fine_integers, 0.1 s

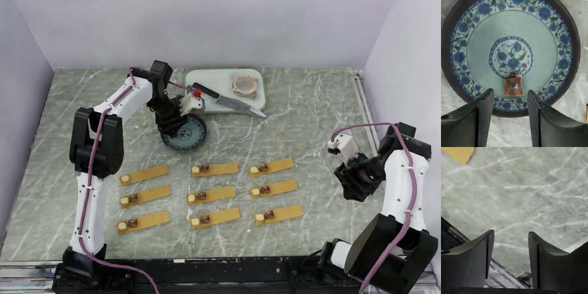R 190 -368 129, 25 29 -92, 74 -67 -1, 40. L 447 118 41, 5 -44 -89, -99 -12 0, 40. Camera -179 6 955, 52 -3 -85, -2 -100 3
18962,-36848,12905,-26753,-11882,-5259,3981,44709,11824,4123,20847,-18529,4881,4033

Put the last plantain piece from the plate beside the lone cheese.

18959,-36852,12915,-26741,-11900,-5261,3958,44528,11913,2526,20886,-18510,4689,3980
